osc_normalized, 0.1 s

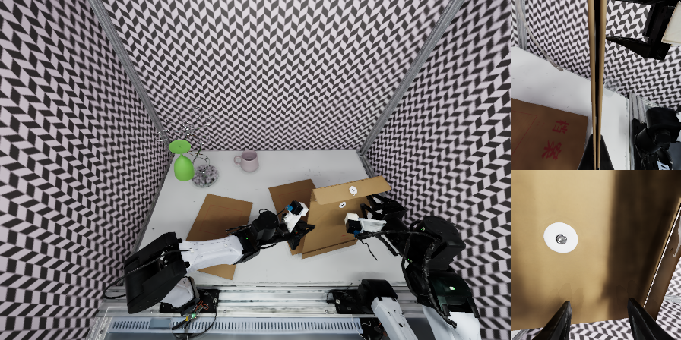R 237 -274 296, 95 20 -25, 24 5 97, 53. L 192 -115 202, 23 -96 -14, -90 -26 34, 2. Camera -42 66 798, 63 1 -78, 0 -100 -1

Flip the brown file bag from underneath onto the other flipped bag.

[-0.030, -0.010, 0.040, 0.000, 0.000, 0.000, -0.11, 0.001, 0.001, -0.004, 0.000, 0.000, 0.000, 1.00]
